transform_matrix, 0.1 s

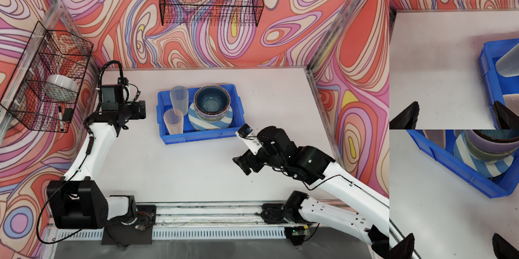R 182 -121 187, 46 44 -77, 69 -72 0, 89. L 377 298 187, 69 -1 -72, -1 -100 0, 89. Camera -113 47 896, 48 1 -88, -1 -100 -1
right matrix: 0.553 0.693 0.463 0.182 0.535 -0.721 0.440 -0.121 0.639 0.004 -0.769 0.187; gripper: 0.089
left matrix: 0.719 -0.009 0.695 0.377 -0.006 -1.000 -0.006 0.298 0.695 0.000 -0.719 0.187; gripper: 0.089

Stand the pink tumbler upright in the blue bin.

right matrix: 0.546 0.703 0.455 0.174 0.546 -0.711 0.443 -0.130 0.635 0.007 -0.772 0.188; gripper: 0.090
left matrix: 0.719 -0.009 0.695 0.377 -0.006 -1.000 -0.006 0.298 0.695 0.001 -0.719 0.187; gripper: 0.090
